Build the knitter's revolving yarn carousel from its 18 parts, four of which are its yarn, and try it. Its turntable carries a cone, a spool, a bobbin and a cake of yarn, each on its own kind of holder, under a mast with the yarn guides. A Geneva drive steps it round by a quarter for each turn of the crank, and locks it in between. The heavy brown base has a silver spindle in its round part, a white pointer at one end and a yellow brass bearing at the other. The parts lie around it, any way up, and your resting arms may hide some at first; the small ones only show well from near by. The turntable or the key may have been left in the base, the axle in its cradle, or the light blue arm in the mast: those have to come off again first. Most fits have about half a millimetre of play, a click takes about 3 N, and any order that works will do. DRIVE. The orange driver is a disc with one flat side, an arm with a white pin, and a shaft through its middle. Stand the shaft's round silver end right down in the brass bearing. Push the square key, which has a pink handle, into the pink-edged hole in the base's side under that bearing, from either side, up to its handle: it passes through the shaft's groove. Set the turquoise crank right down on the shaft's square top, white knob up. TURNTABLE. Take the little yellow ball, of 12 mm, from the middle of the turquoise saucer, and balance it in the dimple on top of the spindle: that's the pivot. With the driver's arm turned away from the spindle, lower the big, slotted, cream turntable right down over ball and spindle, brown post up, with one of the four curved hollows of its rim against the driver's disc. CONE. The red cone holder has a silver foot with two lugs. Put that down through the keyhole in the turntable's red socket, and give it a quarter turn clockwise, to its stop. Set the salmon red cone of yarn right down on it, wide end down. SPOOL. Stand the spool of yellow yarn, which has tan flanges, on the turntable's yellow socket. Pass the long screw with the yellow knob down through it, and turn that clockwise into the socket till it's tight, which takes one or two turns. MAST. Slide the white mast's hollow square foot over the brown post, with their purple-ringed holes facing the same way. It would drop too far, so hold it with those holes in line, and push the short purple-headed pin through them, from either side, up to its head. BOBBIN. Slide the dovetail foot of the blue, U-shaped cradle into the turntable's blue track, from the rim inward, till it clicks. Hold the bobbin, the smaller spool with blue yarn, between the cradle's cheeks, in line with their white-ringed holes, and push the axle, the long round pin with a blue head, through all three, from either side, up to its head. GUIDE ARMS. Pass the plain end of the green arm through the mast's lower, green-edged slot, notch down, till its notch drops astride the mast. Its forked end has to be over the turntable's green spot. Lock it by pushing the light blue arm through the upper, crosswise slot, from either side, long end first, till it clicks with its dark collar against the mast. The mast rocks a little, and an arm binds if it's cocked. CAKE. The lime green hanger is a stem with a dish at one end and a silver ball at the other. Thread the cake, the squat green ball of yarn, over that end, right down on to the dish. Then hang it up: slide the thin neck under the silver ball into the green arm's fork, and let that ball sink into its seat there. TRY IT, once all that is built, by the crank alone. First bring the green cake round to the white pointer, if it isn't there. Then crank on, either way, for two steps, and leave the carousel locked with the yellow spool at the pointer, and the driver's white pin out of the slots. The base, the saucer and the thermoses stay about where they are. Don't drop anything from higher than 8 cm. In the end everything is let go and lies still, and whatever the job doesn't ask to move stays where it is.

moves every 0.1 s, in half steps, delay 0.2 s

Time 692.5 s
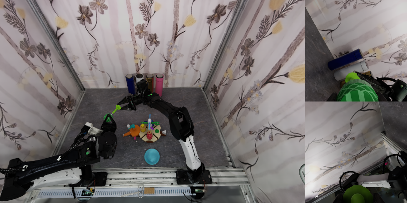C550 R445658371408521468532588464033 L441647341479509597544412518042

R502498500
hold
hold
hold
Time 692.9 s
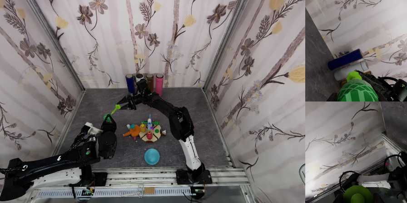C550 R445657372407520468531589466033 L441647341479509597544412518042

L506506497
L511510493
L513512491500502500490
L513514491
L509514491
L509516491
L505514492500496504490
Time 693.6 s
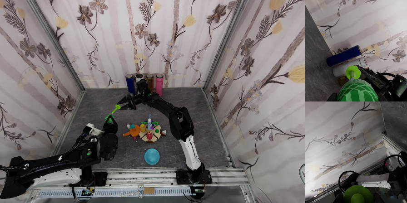C550 R445657372407520468531589466033 L443648340482510598543411516042

L499506494500494504490
L494500498500494502490
L494496498
R500496500 L496490500
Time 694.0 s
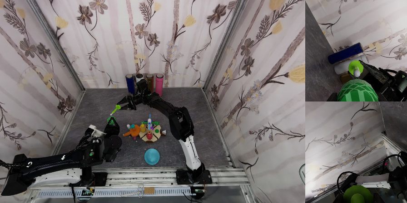C550 R445657371407521468532588465033 L445651339482510598544412517042

L498486500
R500496500 L498486500
R500496500 L498492500
hold
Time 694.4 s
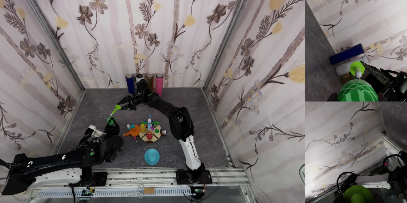C550 R445657371408521468532588465033 L445651339481510598544412518042

R500496500
R500496500
hold
hold
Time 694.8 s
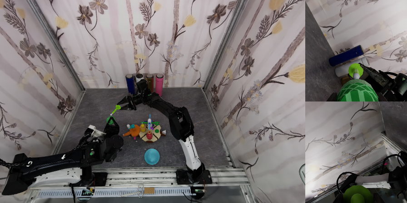C550 R445658371408521468532588465033 L444650339480510597544412518042

R500496502
hold
R500496500
R500496500
R500496500
R500496500
R500496500
R500496500
R500496500
R500496500
R500496500
R500496500
hold
L490496505
L481494508
L477492512498500500490
L475498512
L481504510
L491510513
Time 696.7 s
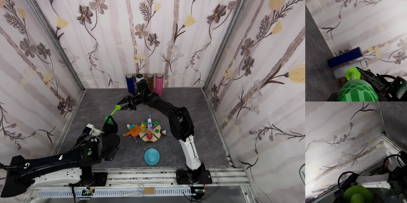C550 R445658371407521468532588465033 L442648340479510597543412518042

L497514516
L500518518
L505516514
L505516510
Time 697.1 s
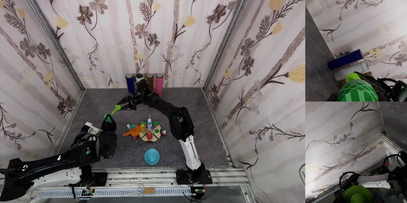C550 R445658371407521468532588465033 L441647342479510597543412518042

L503514506
L500514504
L498516504
L498516504
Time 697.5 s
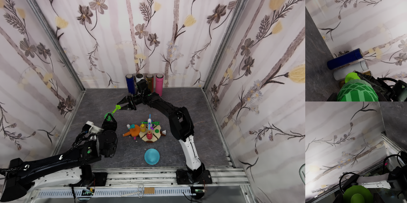C550 R445657372407521468532588465033 L441647343480510597543412518042

L498514502
L500506502
hold
hold
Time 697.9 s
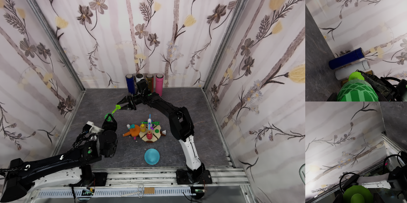C550 R445657372407521468532588465033 L441649343480511597544412519042

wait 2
L499500494
L497498490
L493494485
L487490483
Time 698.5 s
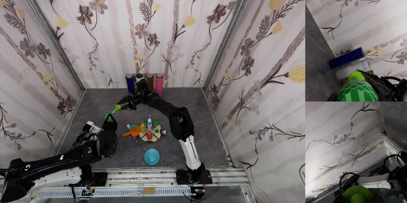C550 R445657372407521468532588465033 L441649344480511597545412519042

L491490491
L494492501
L497496510
L499496508
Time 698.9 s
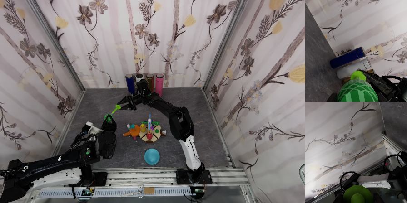C550 R445657372407521468532588465033 L441649342481511598545413519042

L501496506
L504498502
hold
hold
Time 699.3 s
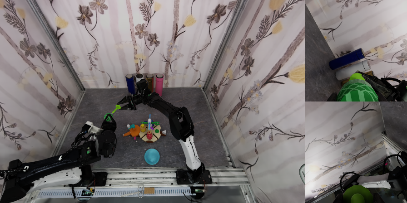C550 R445657372407521468532588465033 L440649343480511597544412519042

hold
hold
L502500502502498500509
L502498502
L502500504
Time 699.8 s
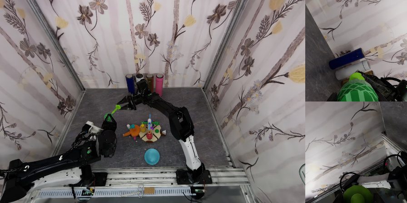C550 R445657372407521468532588465033 L441649343480511597544412519042

L500500506
L500500506
L501502508
L503502508500502498500
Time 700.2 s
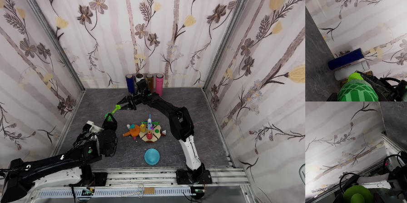C550 R445657372407521468532588465033 L441649344480510597544412518043

L505502510
L507502513
L509502515
L509502517
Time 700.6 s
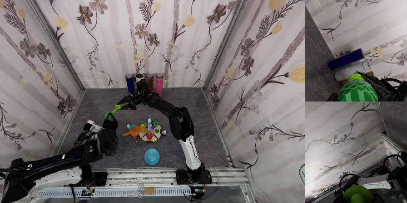C550 R445657372407521468532588465033 L441649346480510597544412519043

L509504517
L509502515
L509502515
L509502515
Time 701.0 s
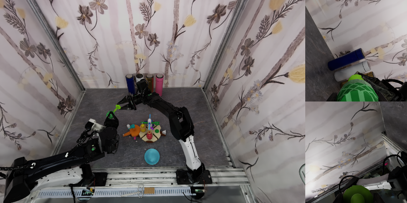C550 R445657372407521468532588465033 L442650348479510597544412519043

L507502513
L507502513
L507502515
L507502513
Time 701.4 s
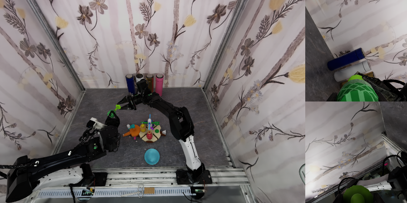C550 R445657372407521468532588465033 L443651350479510597544412519043

L507502515
L507502515
L507502513
L507502515
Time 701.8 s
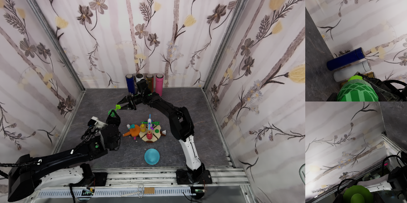C550 R445657372407521469532588465033 L443651352480510597544412519043

L507502515
L507502515
L509502515
L509502515
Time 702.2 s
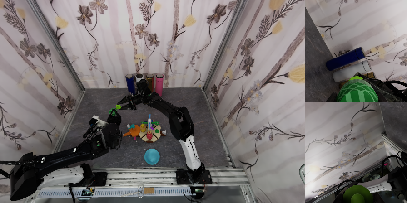C550 R445657372407521469532588465033 L444652354480510597544412518043

L507500515
L509500515
L509500517
R498498496 L509502517
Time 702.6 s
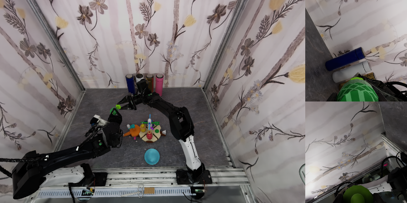C550 R445657372407521469532588465033 L445653356480510597543412518043

R497498494 L508502519
R497498490 L508504521
R495496488 L508502519
R495496488 L508502519
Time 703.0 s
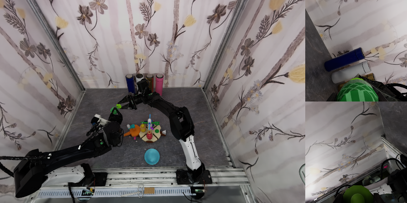C550 R446658373407522471532588465033 L445653358479509597543411518043

R499498494 L507502515
R503498506 L507500513
R507500509 L507500513500500502500
R505500508 L505500510
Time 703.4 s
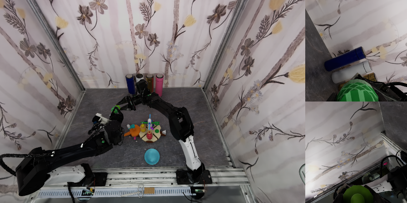C550 R444657371408521468532588465033 L446654360480510597543412518043

R504500504 L505500510
R502500504 L503500508
L503498506
L503498506
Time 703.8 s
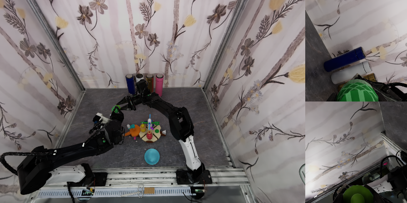C550 R445657371408521468532588465033 L446655361479509597543412518043

L504498504
L502500504
hold
hold
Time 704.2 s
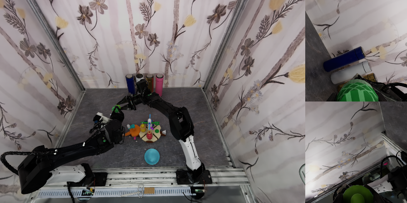C550 R445657371408521468532588465033 L446654361479509597543412518043

hold
hold
hold
L500502500500500500514
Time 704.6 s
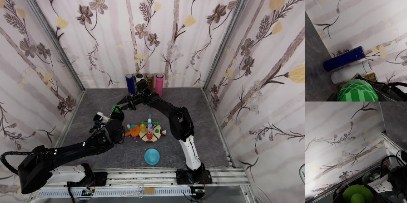C550 R445657371408520468532588465033 L446654361480510597544412518043

L500500500500500500512
L500500500500500500507
R500504506 L502496498
R500504506 L502494498
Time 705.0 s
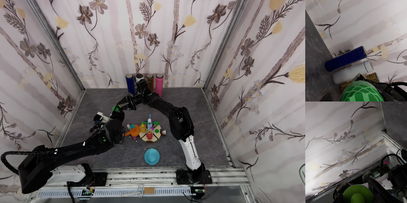C550 R445656371408520467531588465033 L446655362479510597545413519054

R500504506 L502494498
R498504506 L502494498
R498504506 L502494498
R500504504 L503492486502498498500
R500504504 L502490474502496498500
R513516509495504494490 L521472464506498499500
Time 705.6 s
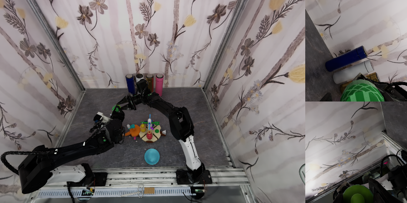C550 R445657371408520467531588465033 L446655362479511597545413519054

R525526516491504489490 L538454459510502497500
R529532516487502487490 L539450465512502495500
R544540530485506485490 L544442482514504495500
R553554539481508482490 L548442498514504497500
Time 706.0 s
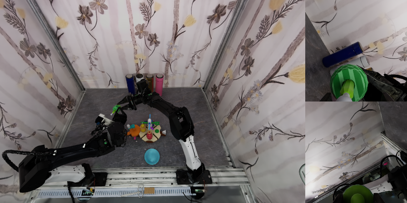C550 R446657372408522469533587464033 L452652357482508598545412516054

R561570543476508478490 L564440505514506497500
R549568534476506480490 L554452504512506499500
R554562531476508480490 L557454511512508499500
R558556527473510482490 L561456517512508499500
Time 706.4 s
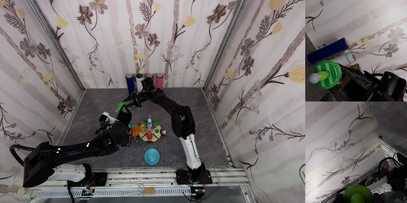C550 R454660379407526473536584459033 L460645356486502599544411508054

R565550534471512482490 L574454524512510499500
R554544529475510484490 L563464517510510499500
R560538529475512484490 L564470523510510501500
R562530523471516482490 L570474532512508501500
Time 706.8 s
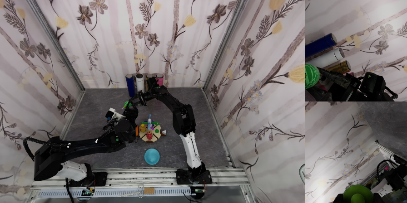C550 R463664385408530476538578450033 L469639359488497599543410503054

R570520526469520481490 L583474541512510501500
R555518519475516484490 L564484531510508503500
R555506515475520486490 L562486531510508503500
R551494510473522486490 L563486537512508501500
